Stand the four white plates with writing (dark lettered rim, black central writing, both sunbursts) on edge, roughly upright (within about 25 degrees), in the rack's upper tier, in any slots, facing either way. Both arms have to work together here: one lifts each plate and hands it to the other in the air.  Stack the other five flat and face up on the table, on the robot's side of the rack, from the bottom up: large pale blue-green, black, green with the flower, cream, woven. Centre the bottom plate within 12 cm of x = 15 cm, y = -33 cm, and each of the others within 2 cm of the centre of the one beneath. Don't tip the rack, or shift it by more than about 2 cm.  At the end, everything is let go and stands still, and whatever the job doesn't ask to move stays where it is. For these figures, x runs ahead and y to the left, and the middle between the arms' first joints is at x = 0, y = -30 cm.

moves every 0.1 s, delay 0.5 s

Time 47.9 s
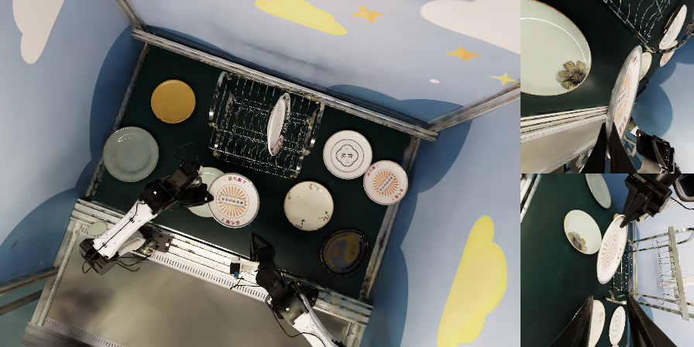C586 R492803221459551575512421560045 L456812252558580486581444515005

R478521513495501511500 L515474499502504488496
R473523518494501513500 L515473499502504488496
R473516522497501511500 L515473499502504488496
R475508525501500510500 L515473500502504488496
R479501523503500508500 L515473499502504488496
R483499521504500506500 L515473500502504488496
R489494515504500506500 L515473500502504488496
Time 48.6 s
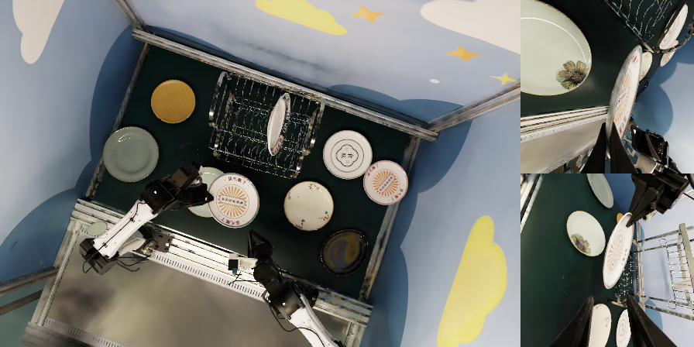C586 R488811223457554573517426565045 L456812252558581486582444515005

R493493510503500505500 L515473499502504488496
R497494505502500504460 L515473499502504488496
R499496504501500502460 L515474499502504488496
R500498503501500502476 L515474499502504488496
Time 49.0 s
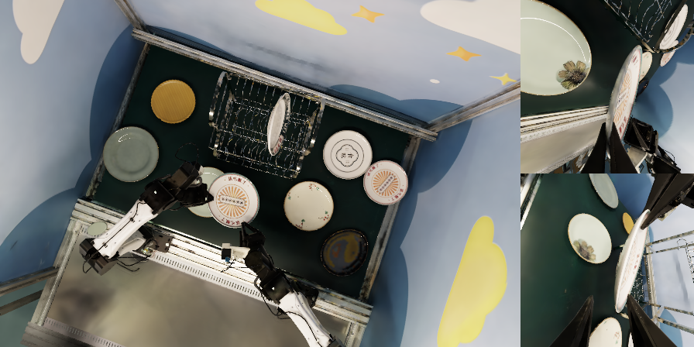C586 R482818229455555571519429567045 L456812252558581486582444515005

R500498503501500501495 L515474499501504488496
R500498503 L515474499501504488496
R500498503 L515474499501504488496
R500498503 L515474499501504488496
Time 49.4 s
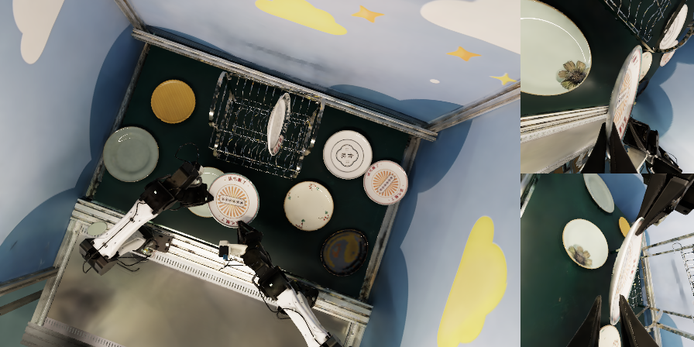C586 R480816231454552572522428566005 L456812253558580486582444514005

R500498503 L515474499501504488496
R499499502 L514475499501503488496
L513478497500503489496
R499502499 L513481496499503489538
R499502499 L513481496499503490538
L510485496499502492525
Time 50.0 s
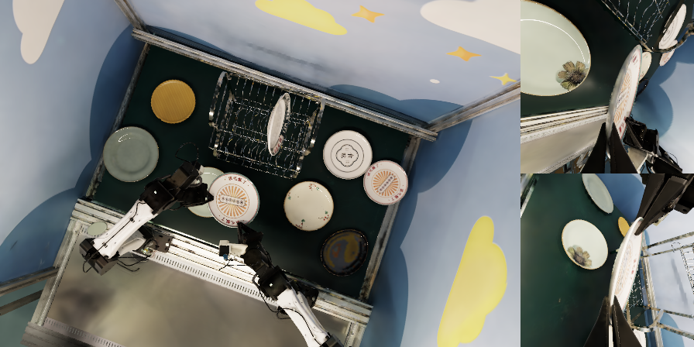C586 R480816231454551572522427565005 L457811253558580487581443513005

R498496501 L503495496499501497500
R498497500 L502497496
R498497500 L502496496
R498497500 L502496496
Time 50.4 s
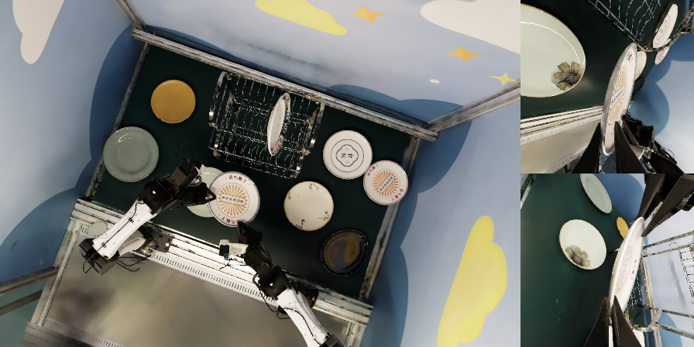C586 R480817231454552572522428566005 L459806253564576486577437511041

R498497500 L498492497
R498497500 L494487498
R499497501 L488482499
L485481499
L484483498
R498498499 L484488496
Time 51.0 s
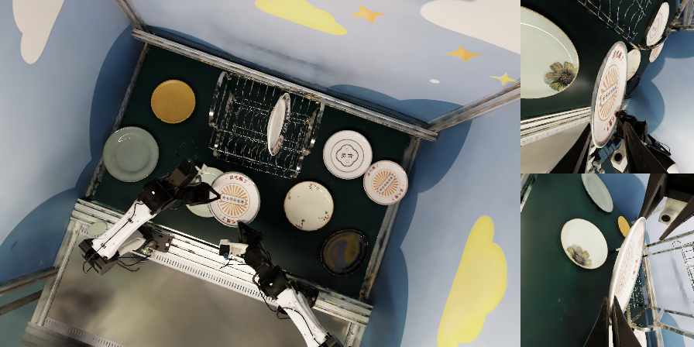C586 R480817231454552572523428566005 L460806254564576486577437511042

R497489503504500502496 L482498494498500504500
R496482506506501504496 L483506493497500506500
R496480507507501504496 L483507493496500507500
R496480507507501504496 L484506494497500507500
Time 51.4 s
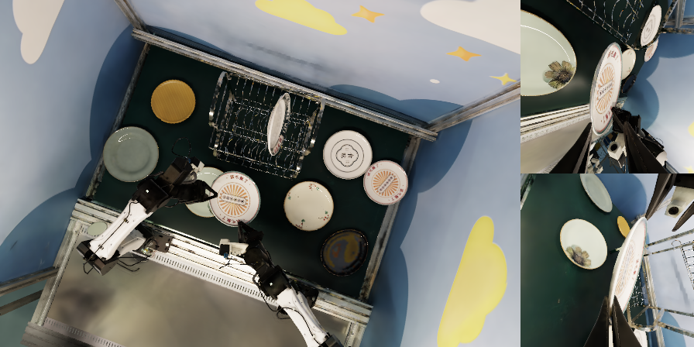C586 R481819231455554571521430568005 L458798256568572486573432510042

R496480507507501505496 L484504495497499506500
R496479507507501505496 L484506495496499506500
R495479507507500505496 L485509495496499507500
R496479507507501505496 L487509494496499507500
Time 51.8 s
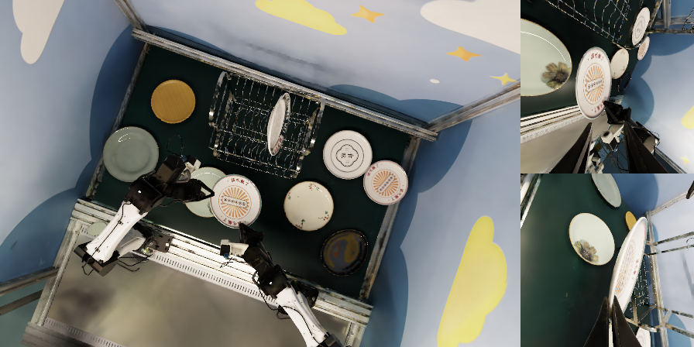C586 R481821230455557569519431570005 L456795256570571486572431509042

R496479508507501505496 L489511494496499507500
R496479508507501505496 L490512494496499507500
R496479508507501505496 L490513495496499506500
R496479508507501505496 L490513495497499506500
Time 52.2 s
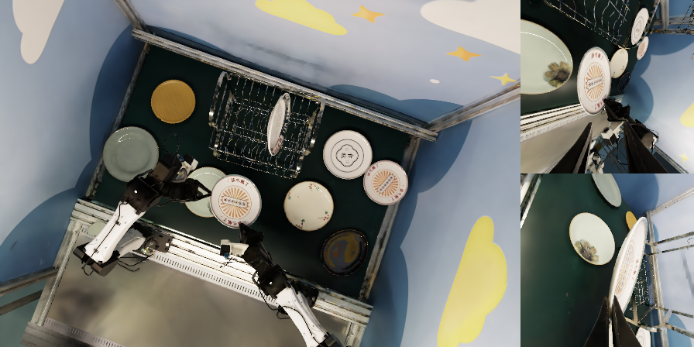C586 R481821230455558568519431570005 L454792256570570487571431509042

R496479508507501505496 L491513495497499506500
R496479508507501505496 L491513495497499506500
R496479507507501505496 L491513495496499507500
R496480507507501504496 L491513495497499506500
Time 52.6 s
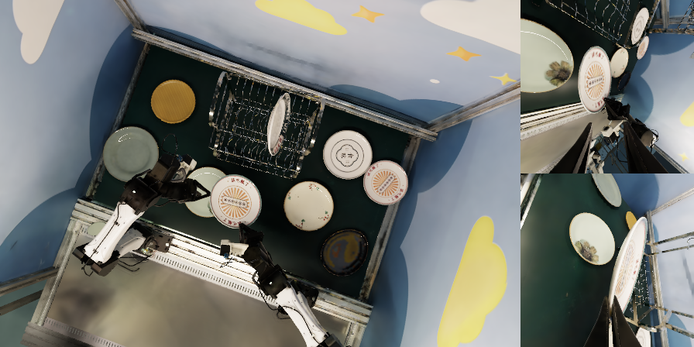C586 R481821229455558568519431570005 L454792256570570486572431509042

R496482506506501504496 L491513495496499506500
R497484505505500503496 L491513495497499506500
R498485505505500503496 L491513495497499507500
R498485504505500503496 L491513496497499507500
R497485504505500503496 L491513496497499507500
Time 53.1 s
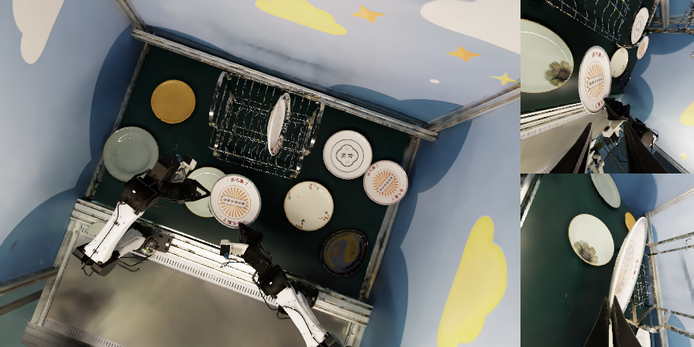C586 R481820230455556569520431569005 L453792256570570486572431509042

R497485504505500503496 L491513496497499507500
R498486504504501503496 L491513496496498507500
R498486504504501503496 L491513496496498507500
R498486504504501503496 L492512497497498506500
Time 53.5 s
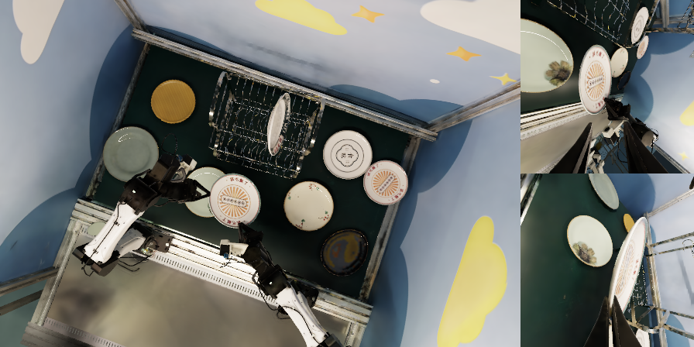C586 R481820230454556569520430569005 L453792256570570486571431508042

R498486504504501503496 L492512497497498506500
R498486504504501503496 L492512498498498506500
R498486504504501503496 L492512498498498506500
R498486504504501503496 L492512498498498506500
R498486504504501503496 L492512498498498506500
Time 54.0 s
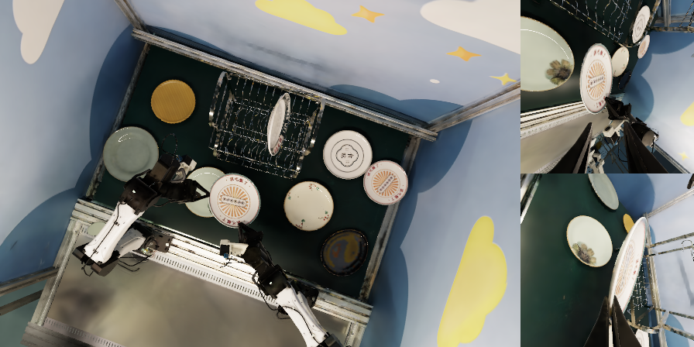C586 R481820230454555570520430569005 L453792255569571485572431509042

R498486504504501503496 L492512498498498506500
R498487504504501503496 L493511498498499505500
R499489503503500502496 L495510497498499504500
R499492502 L496507498498499502500
R500495501 L498504499
R500497500 L498503499
L498502499
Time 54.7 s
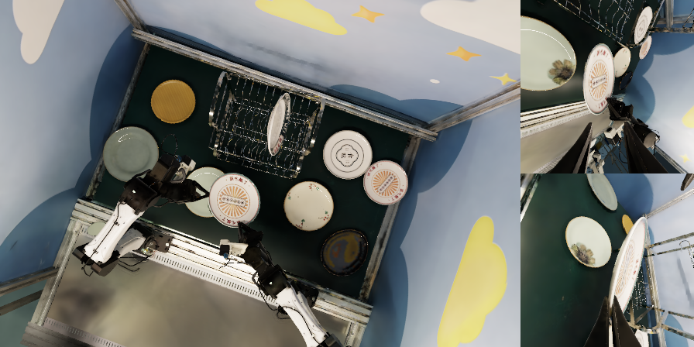C586 R480818231454554571521429567005 L452793255567572486574433510042

L498502499
L491506500500497500485
L484510501501494500485
R501493500501501502496 L473516502502490499492
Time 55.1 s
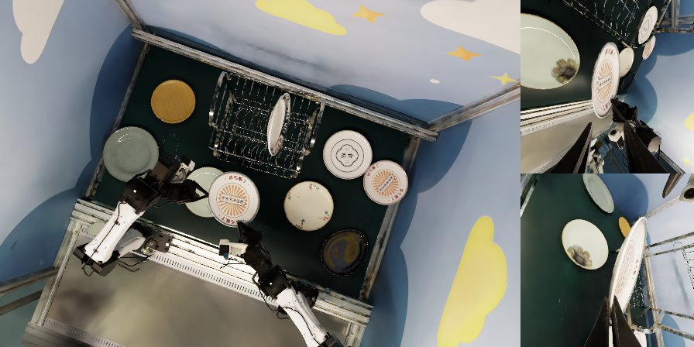C586 R480817231453552571522428566005 L452794255566573485575434511042

R503488499501501503496 L467518505504488498500
R504486499501502504496 L465519507505487497500
R507477498501503507496 L466519508506487497500
R509472497500505509496 L467520509507488496500
R512468496499506511496 L466520508507488496500
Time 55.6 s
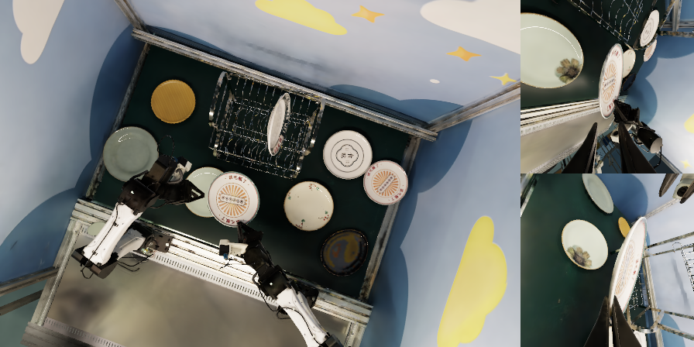C586 R480816231453551572522428566005 L447797254567574489574435515028

R509478497498504509496 L478513506505493496500
R510479497498504509496 L478512505505494496500
R510480496497504509496 L476514506505493496500
R511474495497505511496 L467520505505490495500
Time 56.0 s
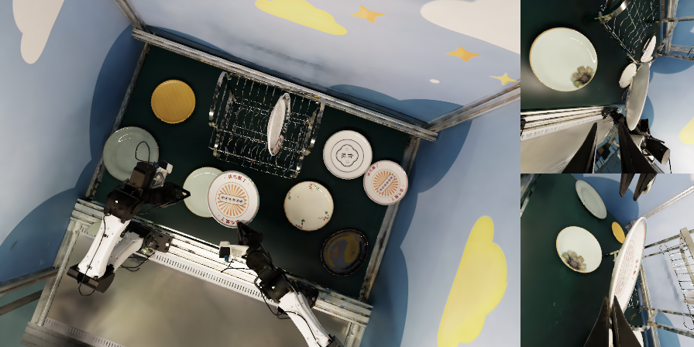C586 R481808231451544575528427562005 L433804256568573504570433525028

R508478496498504509496 L478514502505494496500
R508474496499504510496 L479513501505495496500
R508474497498504511496 L477514501505495495500
R511471497498505512496 L468519502505491495500
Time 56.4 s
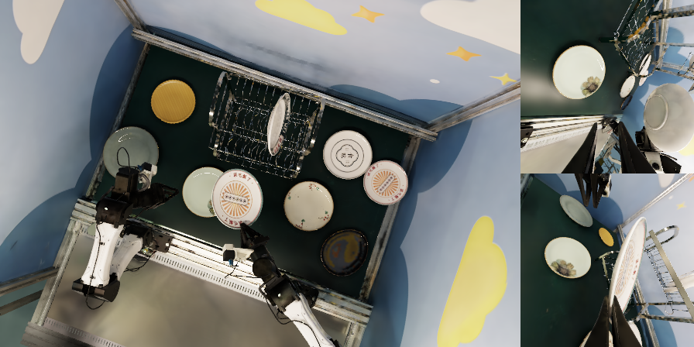C586 R484796231451536579540428557005 L423809258568571517565431532028

R508478498498504510496 L479515499504495496500
R508476498499504510496 L481514498505497496500
R508475498498504511496 L478514499506496495500
R510470498498505512496 L469518502505491494500
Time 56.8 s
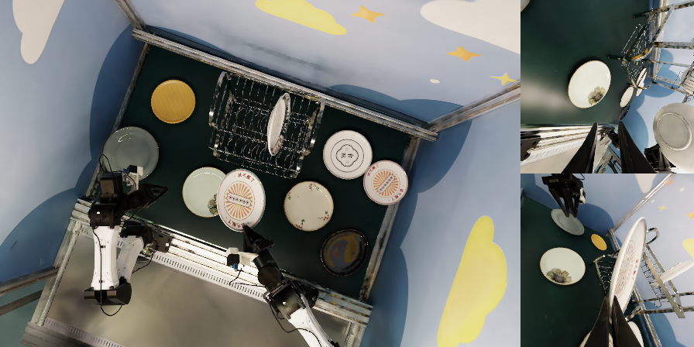C586 R487785230451528582550432553005 L412814260566569530559428537028

R508477499498504510496 L480514500504495495500
R509475499499504510496 L482513501505496495500
R510476500498505510496 L479513504506495496500
R512470501499506512496 L470516506506490495500
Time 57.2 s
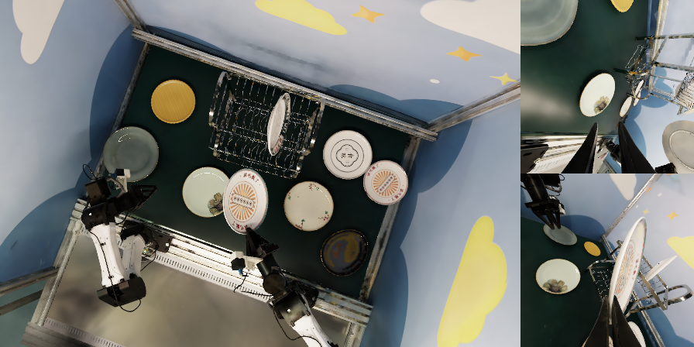C586 R489774229452521585560437549005 L401819261562566542553425540028

R508478502499505509496 L479512506505494496500
R509481508498505510496 L478513506505493497500
R510484513497506510496 L474513507506491498500
R512479515497506512496 L466517507506488497500
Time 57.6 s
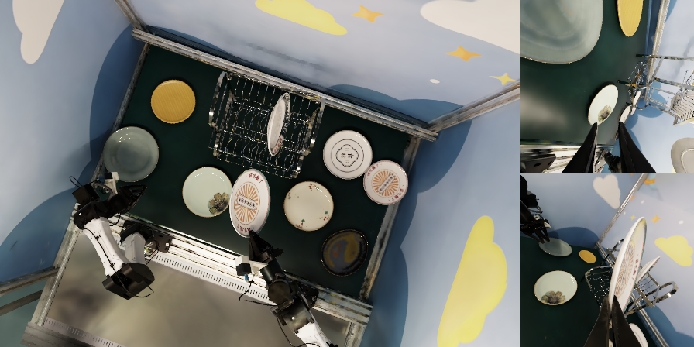C586 R492762228453513587569444545005 L391825262558564550546423544028

R507485512497503510496 L475513506505491497500
R507489518497502511496 L475514503506491498500
R508492525496501512496 L473515501506490499500
R510488532497502514496 L466519499506486497500
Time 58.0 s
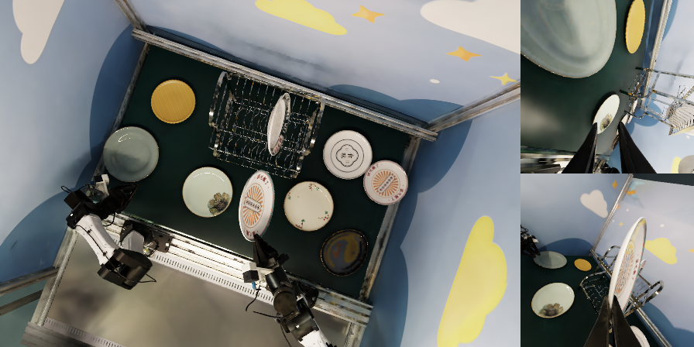C586 R497751227457504590578451539005 L381830263553562557539422548028

R505486523499500512496 L477514500505491498500
R504483525500499514496 L478515499506491499500
R507482527500499515496 L476517497506489499500
R511477530502500516496 L474520495506487497500
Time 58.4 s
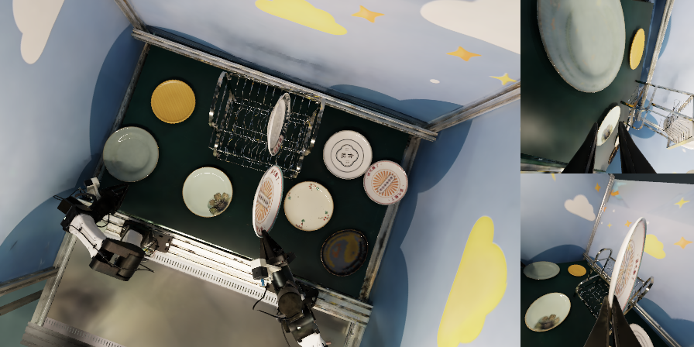C586 R502745232463501593585461534005 L371835263545561565532421552028

R513478536501501516496 L482520501505490498500
R512481538500500515496 L490517508505494499500
R509485538499499513496 L495514512505495499500
R509491540498498510496 L499510513504496498500
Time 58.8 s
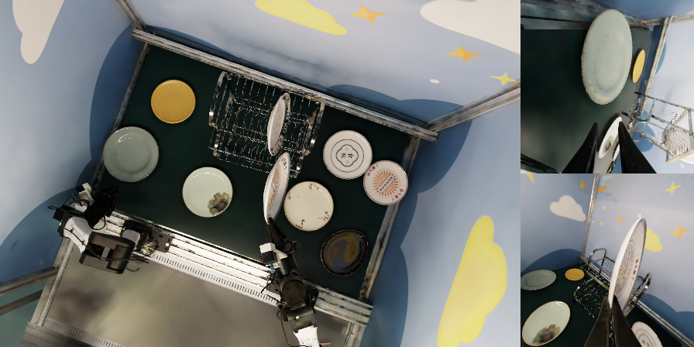C586 R506742241467500594591473532005 L361841262536559572525420554028

R508495542496498507496 L502507513504497497500
R508498543495497505496 L504504512503498496500
R508504545494497504496 L503502509503498496500
R508512544492497504496 L504500507503499496500
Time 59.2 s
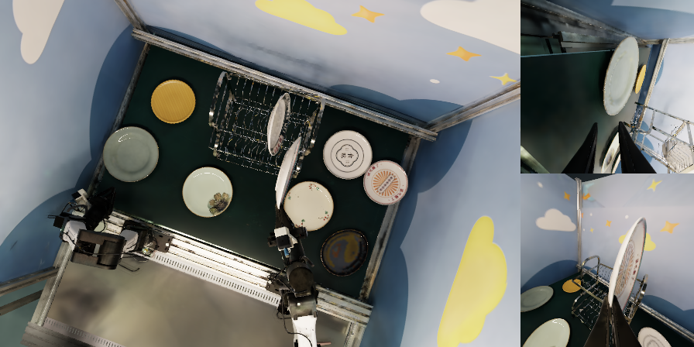C586 R512735252473496596596487526005 L356848261529559576521419555028

R505516536492497503496 L504499504503499496500
R504524533490497503496 L506499503503500495500
R504528528489497503496 L507499503503500495500
R504526525490498502496 L507499503503500495500
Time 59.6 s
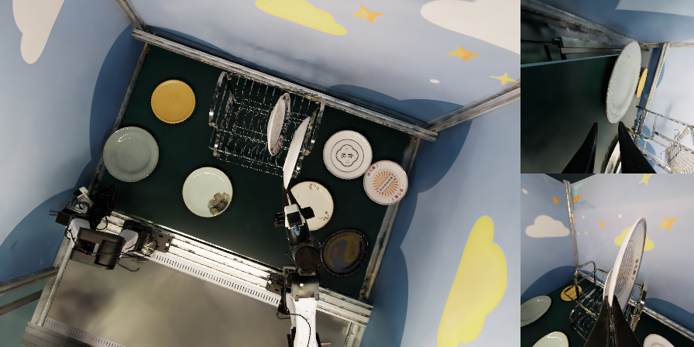C586 R516732265474497597596494526005 L355850264527558576521419555028

R504526523491498502496 L507499503503500495500
R503525520491498502496 L508499502502500495500
R503522517492498502496 L508500502502500495500
R503520515493499502496 L508500502502500495500
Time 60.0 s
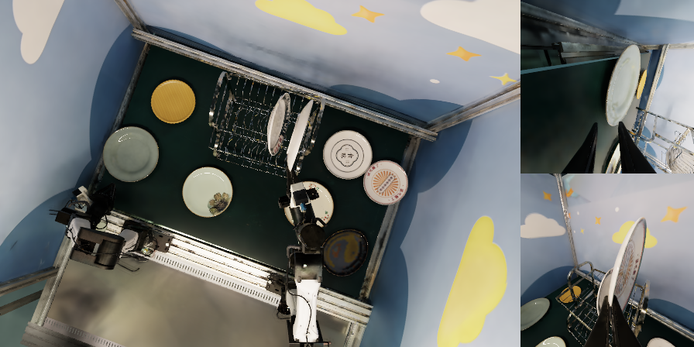C586 R518735275473502596596498527005 L355850264526558577521419554028

R503518513494499501496 L508500502502500495500
R502516511495499501496 L508499502502500495500
R502516511495498501496 L508499502502500495500
R502516512495498501496 L508499502502500495500
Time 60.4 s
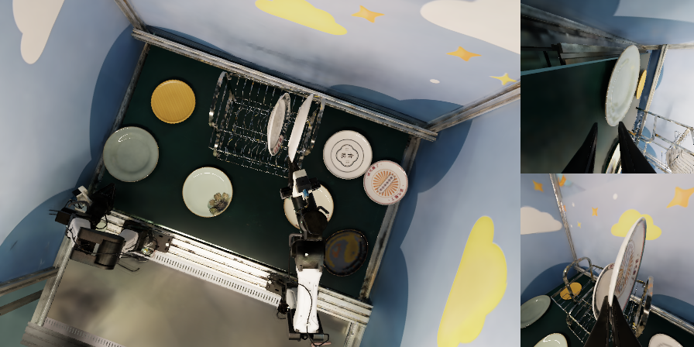C586 R519740281473508596596502527005 L355850264526558577521419554028

R502517513494498501496 L508499502502500495500
R501517511494499501496 L508499502502500495500
R501516509495499501496 L506499502502500496500
R501514506496499501496 L505499502502501497500
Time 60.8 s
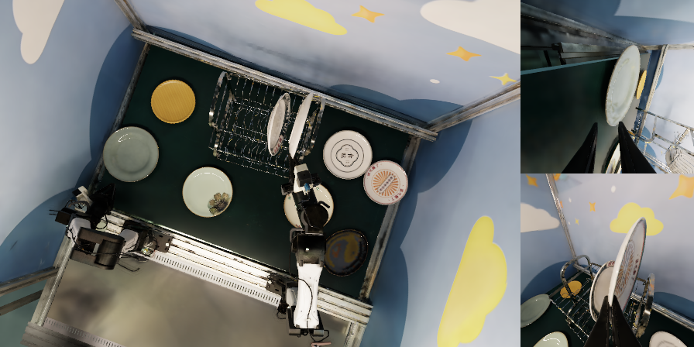C586 R520742283473510596596503527005 L355850264526558577521419554028

R501513506496499501496 L505499502502501497500
R501513506496499501496 L505499502502501497500
R501513506496499501496 L505499502502501497500
R501513506496499500496 L505499502502501497500
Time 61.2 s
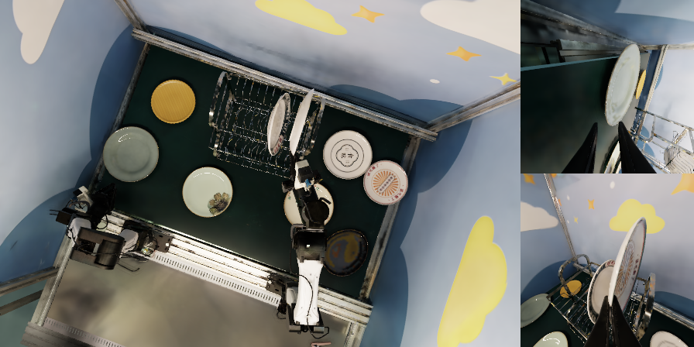C586 R520743285473512596596504527005 L355850264527557577520418554028

R501513506496499500496 L505499502502501497500
R501513506497499500496 L504500501501500497500
R500512506497499500496 L503500500
R501512506497499500496 L503500500
R501512506497499500496 L503501500
R501512506497499500496 L502501499
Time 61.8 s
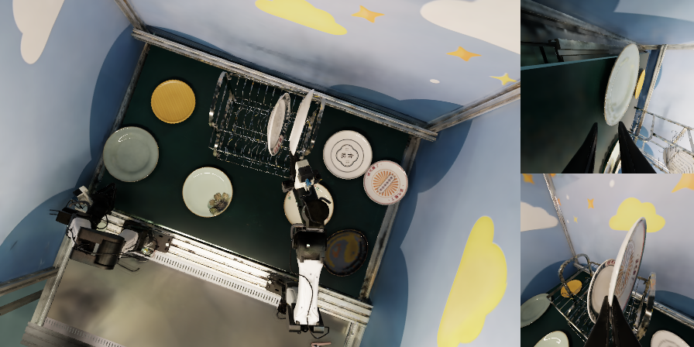C586 R520743285473512595596505527005 L356850265528556578519417553028

R501512506497499500496
R501512506497499500496
R500512506497499500496
R500510505
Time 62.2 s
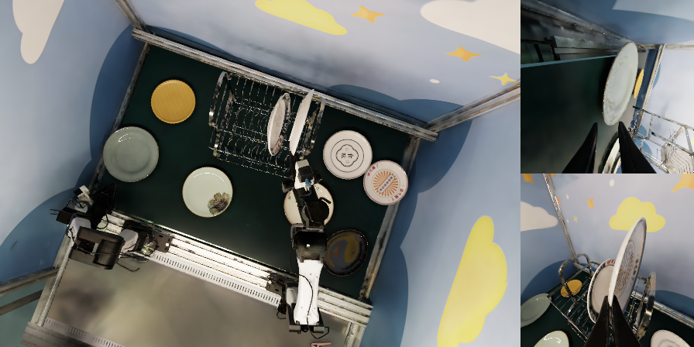C586 R520743285473512595596505527005 L356850265528556578518417552028

R499507502
R499504500
R499504500
R499503500
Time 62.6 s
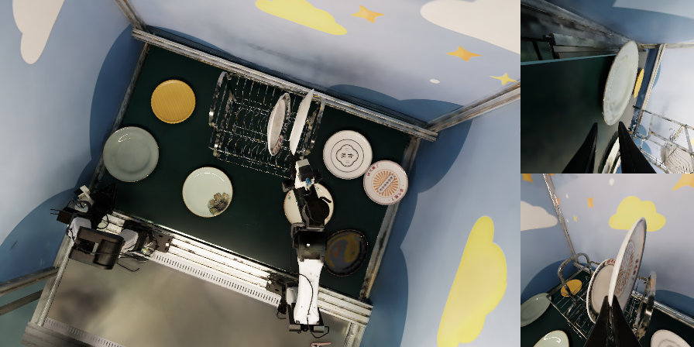C586 R521745285473513595596505527005 L356850265528555578518417552028

R500504500
R500504500
R500503500
R499504500
R499503500
R500511500 L503504505501500500500
R500518499499499501496 L505509510
R501528498 L506514517501500501500
R502532495500498502496 L503516523502500503500
R501524492502498501496 L498514525503498505500
R499511491505498501496 L493511525503497506500
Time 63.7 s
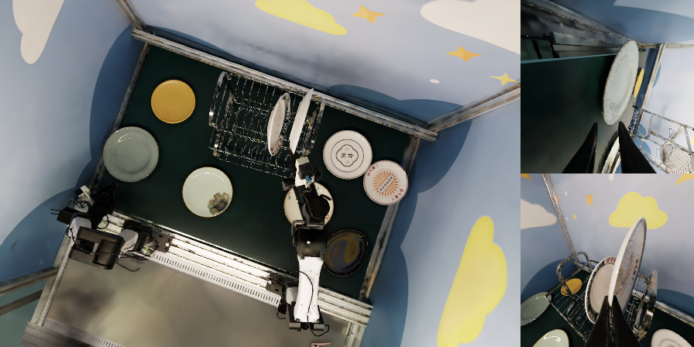C586 R521746286472514595596505527005 L357850265529555578517417553028

R496500491506498499496 L489507522503496506500
R495497492506498498496 L486505520502496507500
R494502493503499496496 L486503514502496507500
R492507494501499493496 L487502509501497506500
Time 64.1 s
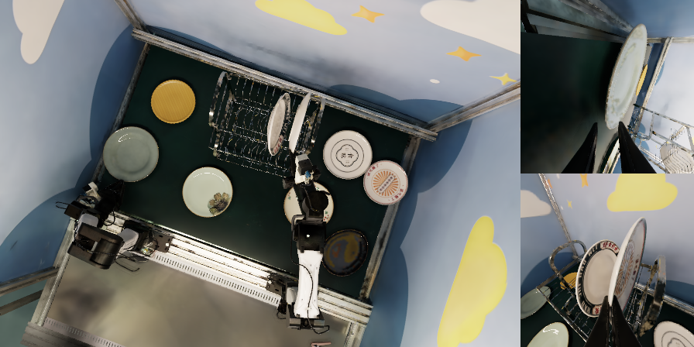C586 R522762288472522593596509527005 L363856269534555577515417553028

R492509495499499492496 L488501506500497506500
R492512495498500491496 L489501504500498505500
R494511495498500493496 L490501504500498505473
R496510495498500495496 L491501503500499505473
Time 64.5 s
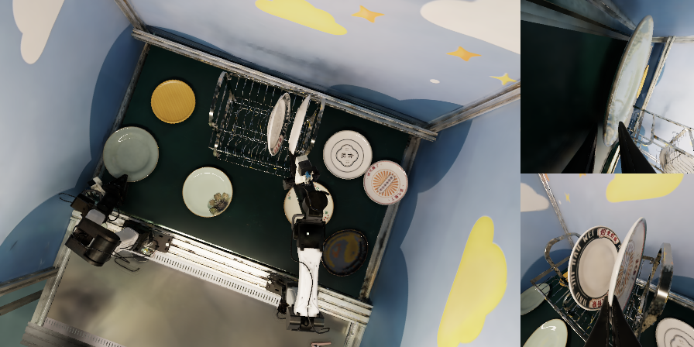C586 R522765287471520594596508528005 L364858274533553578515416551028

R498509495498500497496 L491501503500499506490
R498509495497501497496 L490506500496498507493
R498509495498501498496 L490509499495497507493
R498508495497501498496 L490509498494497507493
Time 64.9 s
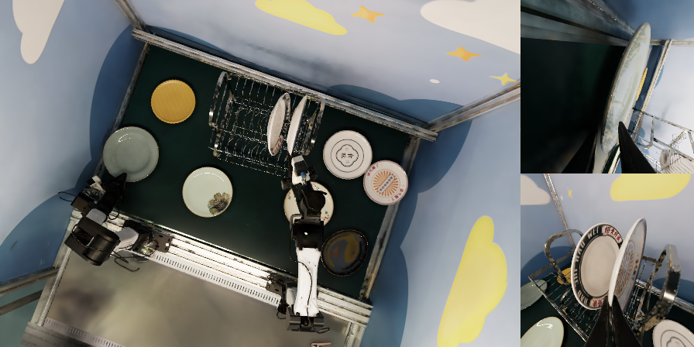C586 R520766287471521593596502529005 L363858275532553579514415551011

R498509495497500498522 L490510498494497507494
R498508495497500498522 L490510498494497507494
R498510495497501499516 L490510498494497507494
R499516495494501500500 L490511498493497507494
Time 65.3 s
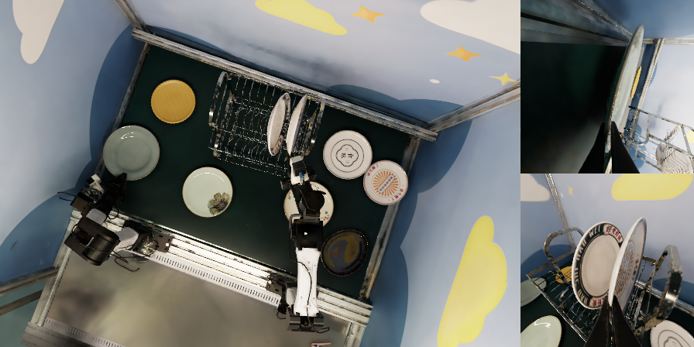C586 R520766287471522593596501529005 L364856276533548581514412546008

R499521495492501500500 L490511497493497507494
R499527495489501500500 L490511497493497507494
R499529495488501500500 L490511497493497508494
R499530495488501500500 L490511497493497508494
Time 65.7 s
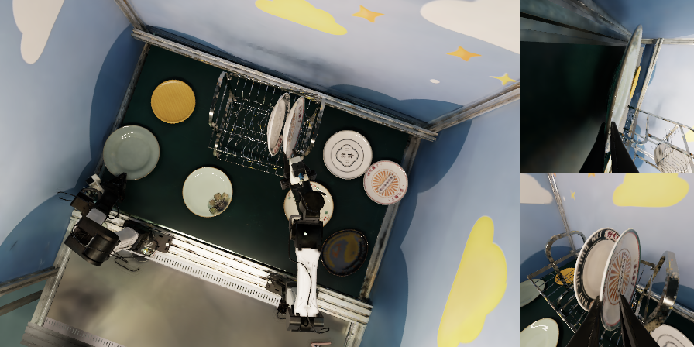C586 R520763287471517594595498530025 L364856276534547581513412546007

R500529492488501500500 L490505498496497506494
R501528488488501500500 L490499498499497505494
R504526478488501500500 L490483498506497503494
R505526472487501501500 L491473498510498501495
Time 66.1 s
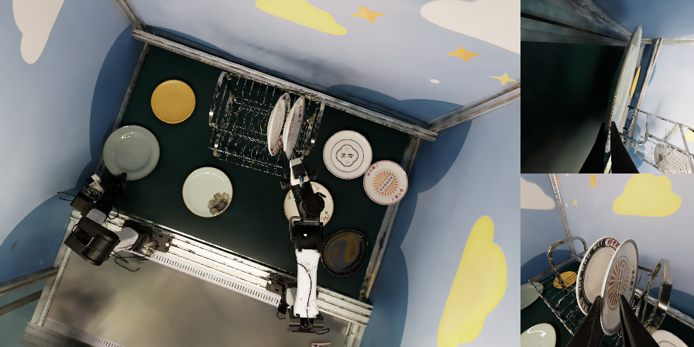C586 R520760287471514595595497530025 L364855276534547582513412546007

R505532475485501501500 L491473499511498501495
R506537477484501501500 L493471501513499501496
R505544480482500501500 L495470504514501501496
R505548481481499501500 L496465505517502501496
R503545482481499502500 L497461507519503501496
R501544484482499502500 L498459508521503501496
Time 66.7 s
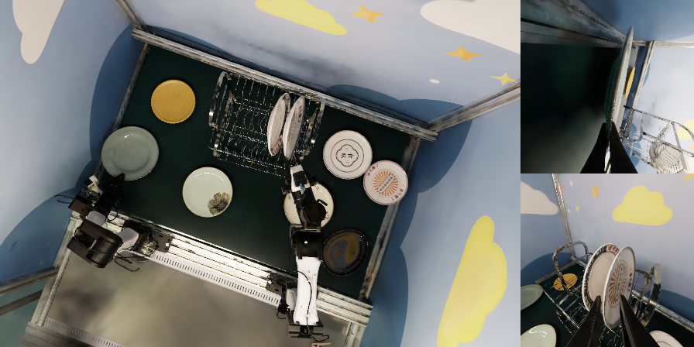C586 R521753281472509596596494528025 L363851275532542585509410542005

R500545488482499502500 L499461508520504502496
R500547490481499502500 L499463508520505502496
R501547491481500502500 L497463508520505503496
R501546491481500502500 L496462508520505504496
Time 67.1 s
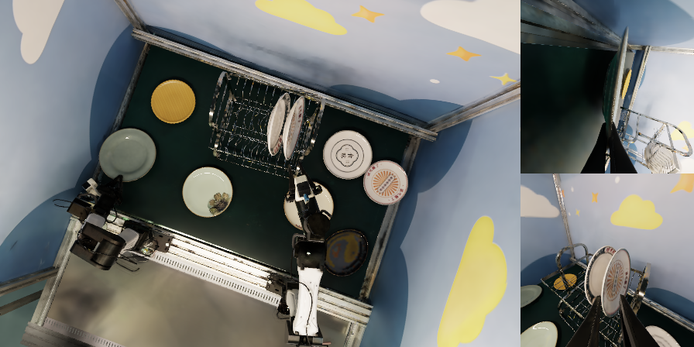C586 R523752276473509596596494528025 L362850274530541586506409541005

R502543489482500502500 L497462508520505505496
R502542490483500502500 L497463507519505505496
R501543492483500502500 L498466507518505506496
R499544495483499502500 L498468506517505506496
